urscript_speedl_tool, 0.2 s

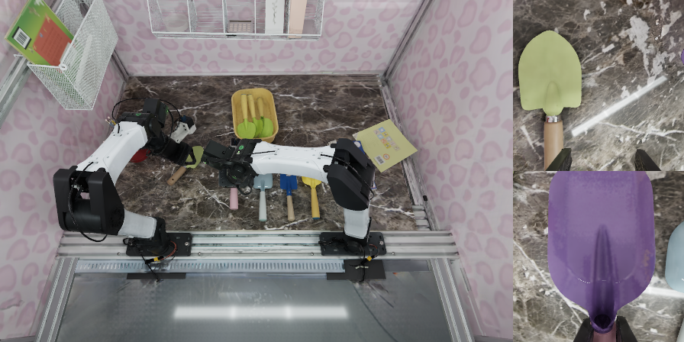R -78 787 369, -17 96 24, 98 16 5, 18. L -234 771 441, 35 93 12, 85 -26 -46, 46. Camera 877, -1 89 46, 100 1 0

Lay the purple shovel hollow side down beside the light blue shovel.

speedl(in_tool([-0.032, -0.018, 0.041, -0.25, -0.04, -0.04]), a=5) # right
rq_move(255) # right
speedl(in_tool([-0.022, -0.050, 0.008, 0.31, -0.12, 0.09]), a=5) # left
rq_move(129) # left
